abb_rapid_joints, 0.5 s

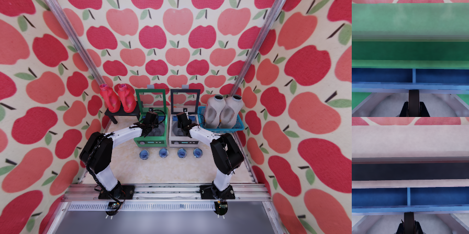R joints 30 105 68 -6 25 21, 459 -120 127, 79 -3 -62, -4 -100 0, 10. L joints -28 106 69 -7 -23 -20, 465 125 122, 77 1 -64, 1 -100 0, 10. Camera -52 -55 797, 64 0 -77, 0 -100 0
T_ROB_R: MoveAbsJ [29.9,104.6,68.3,-5.7,24.7,20.8], vmax, fine, tool0;
T_ROB_R: g_MoveTo 10.1;
T_ROB_L: MoveAbsJ [-28.2,105.6,69.5,-7.0,-22.5,-19.8], vmax, fine, tool0;
T_ROB_L: g_MoveTo 10.2;

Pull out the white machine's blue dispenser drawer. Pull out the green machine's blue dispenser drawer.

T_ROB_R: MoveAbsJ [34.3,96.6,64.7,-20.6,24.2,27.4], vmax, fine, tool0;
T_ROB_R: g_MoveTo 3.7;
T_ROB_L: MoveAbsJ [-32.3,96.7,64.9,-20.5,-21.8,-25.5], vmax, fine, tool0;
T_ROB_L: g_MoveTo 3.3;
